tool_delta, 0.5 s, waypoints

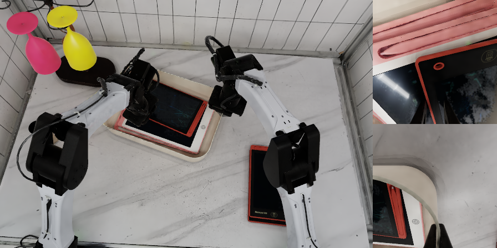R 125 805 420, -6 100 2, 93 7 -36, 3. L -119 846 431, 12 98 18, 55 -22 81, 19. Camera 877, 1 90 43, 100 -1 0

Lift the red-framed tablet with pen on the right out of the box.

R490497500501496493497 L506516514496502500504
